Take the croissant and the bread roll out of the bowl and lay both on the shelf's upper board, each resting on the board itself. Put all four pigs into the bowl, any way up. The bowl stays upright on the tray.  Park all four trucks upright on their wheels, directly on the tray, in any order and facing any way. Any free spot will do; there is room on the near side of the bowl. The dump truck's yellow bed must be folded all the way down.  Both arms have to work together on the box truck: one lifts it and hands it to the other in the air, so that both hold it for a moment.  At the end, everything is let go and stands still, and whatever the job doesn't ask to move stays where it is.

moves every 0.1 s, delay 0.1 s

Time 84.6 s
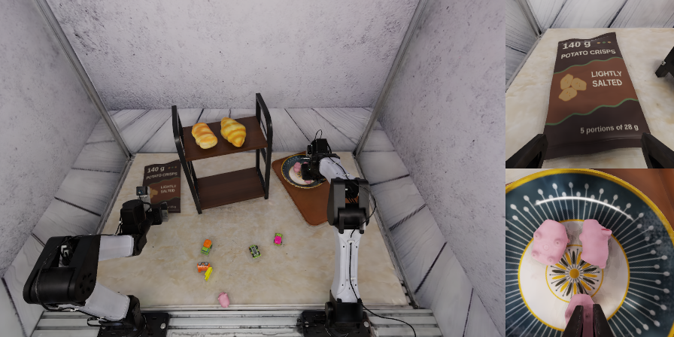C549 R564714423497588548600501504007 L403705379488548587599504511087

R509503506502502499506
R507502505
R505501504
R502499503501501500506
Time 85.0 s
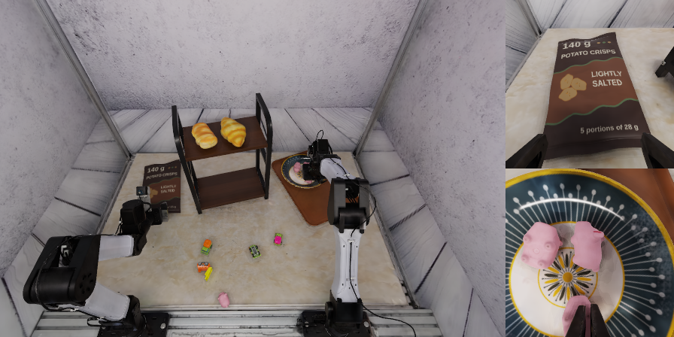C549 R566715424499587549600500502003 L403705379488548587599504511087

R501498502
R500498501
R500498501501500500506
R500498501
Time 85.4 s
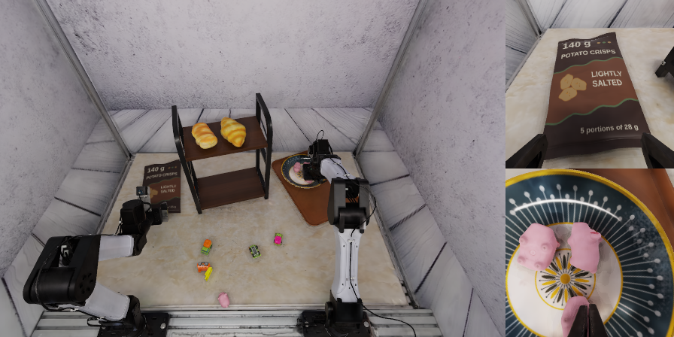C549 R566715424499587549600500502000 L403705379488548587599504511087

R500498501
R500498501
R500498501
hold
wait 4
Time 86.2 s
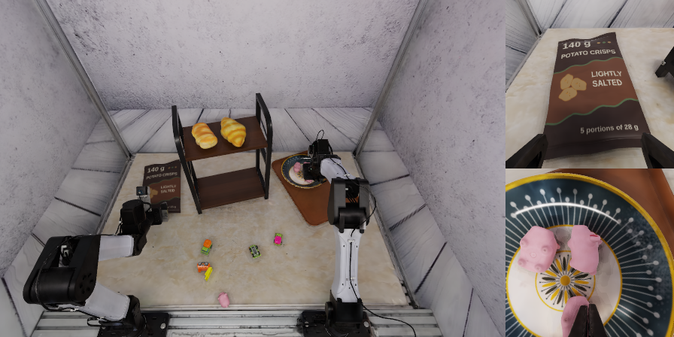C549 R566715425499587550600500502000 L403705379488548587599504511087

hold
R494491486499499499540
R489483474498498498540
R484476462497496497540
R478471457496495497519
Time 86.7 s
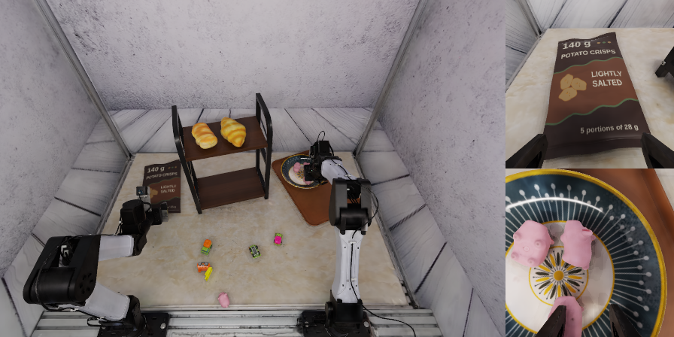C549 R567713420501587549600498501047 L403705379488548587599504511087

R475468458497494497511
R480473470498495497500
R483474470498496497500
R484475467497496497500
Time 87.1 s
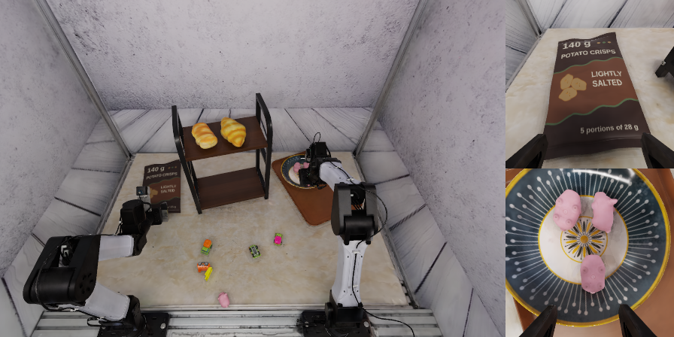C549 R561707411500588547600497505057 L403705379488548587599504511087

R481475458495495496500
R483477466497495497500
R482476466497495497500
R483479462496496497500
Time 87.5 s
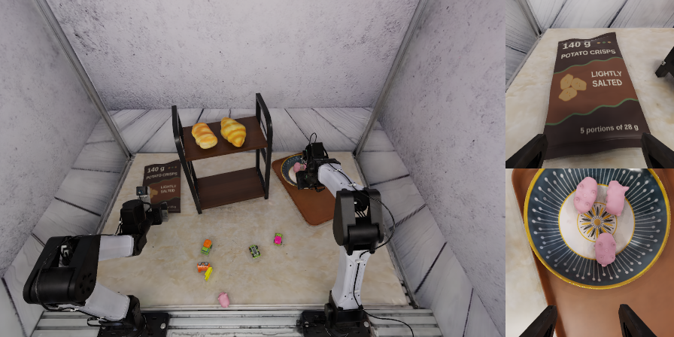C549 R556700401501589546599495509057 L403705379488548587599504511087

R481480456495495496500
R483482464496496497500
R482482464496496498500
R482485461496497498500
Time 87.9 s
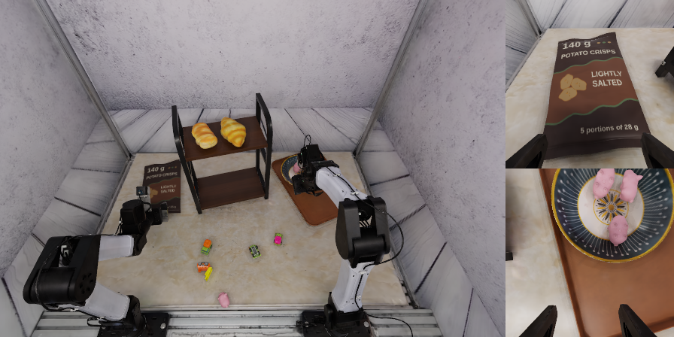C549 R551696393501590543599492514057 L403705379488548587599504511087

R480486453494496497500
R483487461495497498500
R483487463496497498500
R482492460495497498500
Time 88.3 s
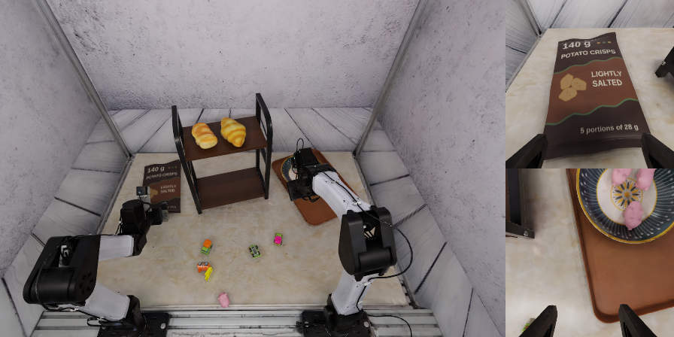C549 R545692383500591541598491518057 L403705379488548587599504511087

R479494453494497498500
R482493461495497498500
R483494462495497498500
R482498461495498498500
